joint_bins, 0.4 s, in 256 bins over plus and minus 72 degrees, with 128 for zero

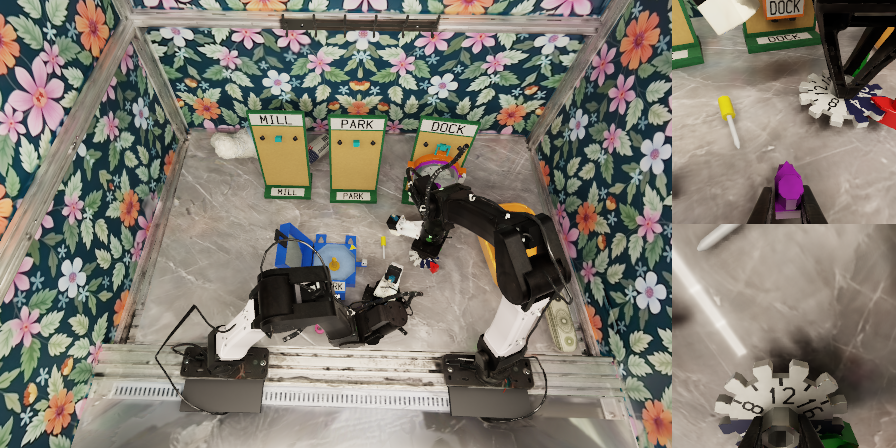R joints 24 103 67 -55 0 -39, 288 -180 52, -1 -1 -100, 89 -46 -1, 21. L joints -79 123 46 47 -51 -23, 215 -94 38, 87 -37 -32, -40 -92 -2, 16. Camera -187 37 990, 51 2 -86, 3 -100 0

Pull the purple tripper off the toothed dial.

128 128 128 128 128 128 28 130 129 126 131 129 127 27
